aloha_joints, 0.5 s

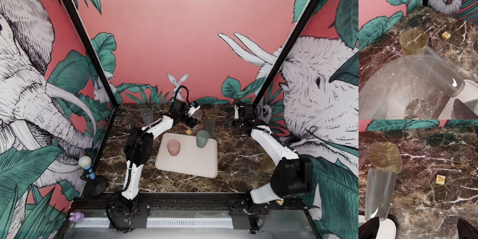R joints 7 87 70 -30 7 8, 420 -275 191, 67 -5 -74, -8 -100 -1, 90. L joints -29 123 98 -12 23 15, 480 -47 155, 42 -71 -56, -84 -54 5, 78. Camera -127 64 882, 63 -1 -77, 0 -100 1
[-0.515, 2.139, 1.710, -0.217, 0.410, 0.261, 0.87, 0.124, 1.517, 1.222, -0.531, 0.117, 0.145, 0.99]

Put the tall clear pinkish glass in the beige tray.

[-0.561, 1.782, 1.198, 0.054, 0.219, 0.138, 0.80, 0.242, 1.837, 1.459, -0.506, 0.286, 0.353, 1.00]
